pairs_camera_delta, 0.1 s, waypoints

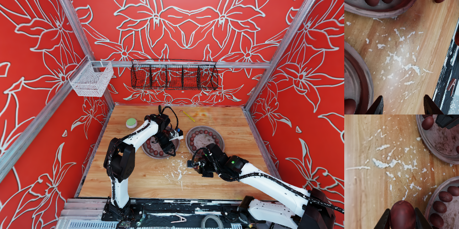R 132 281 749, -49 34 80, 7 -91 42, 28. L 0 217 804, 48 76 44, 36 29 -89, 52. Camera 861, 1 -66 -75

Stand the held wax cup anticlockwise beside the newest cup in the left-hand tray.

R: position x=-38 y=-33 z=+6 rotation rx=+3.1 ry=+0.3 rz=+15.0 grip=-4 | L: position x=+14 y=+4 z=-11 rotation rx=-8.5 ry=+1.3 rz=-8.9 grip=+1
